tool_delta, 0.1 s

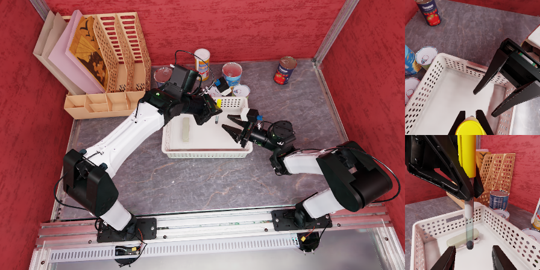R 84 680 398, -87 1 49, 49 -1 87, 35. L 46 622 412, 72 64 28, 36 0 -93, 12. Camera 853, -1 89 46, 100 1 0

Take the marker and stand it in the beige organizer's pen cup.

R492497483496487519499 L501490457506502496488
